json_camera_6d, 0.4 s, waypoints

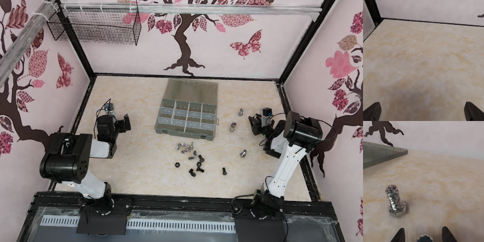R 377 -18 1053, -36 -64 68, 93 -29 21, 37. L -310 -18 977, -8 -55 83, 100 -8 4, 88. Camera 897, 0 -55 -83
{"right": {"position": [0.377, -0.018, 1.053], "rotation": [-0.068, -0.712, -0.698, 0.932, -0.295, 0.210], "gripper": 0.037}, "left": {"position": [-0.310, -0.018, 0.977], "rotation": [-0.046, -0.834, -0.550, 0.996, -0.084, 0.044], "gripper": 0.088}}

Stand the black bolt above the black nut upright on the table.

{"right": {"position": [0.371, -0.037, 1.000], "rotation": [0.030, -0.834, -0.551, 0.938, -0.167, 0.304], "gripper": 0.038}, "left": {"position": [-0.311, -0.019, 0.976], "rotation": [-0.046, -0.833, -0.551, 0.995, -0.084, 0.044], "gripper": 0.088}}
